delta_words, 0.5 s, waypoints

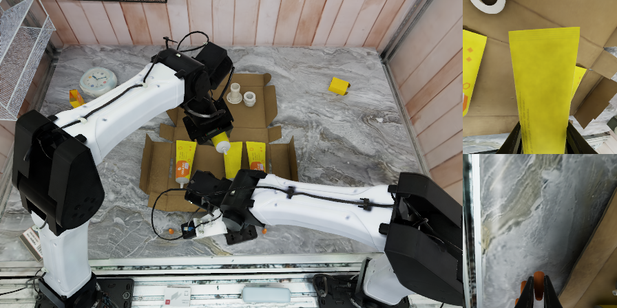R 26 667 152, -3 100 5, -26 -6 96, 11. L -11 589 345, 30 95 1, 88 -28 38, 40. Camera 702, 3 89 45, 100 -3 0

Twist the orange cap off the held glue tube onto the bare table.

R right 7 down 16 near 8 tipnear 2 ccw 1 tipright 2 close 11 L up 1 away 1 tipaway 0 close 10
